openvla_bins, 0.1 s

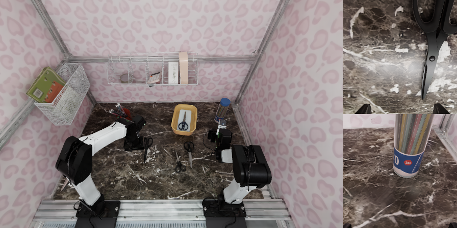R 298 107 946, 18 -41 89, 98 11 -15, 83. L -200 207 874, 1 63 78, 100 -7 4, 56. Camera 885, -1 -64 -77

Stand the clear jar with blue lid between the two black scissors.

132 125 130 136 128 128 242 128 128 128 128 128 128 161
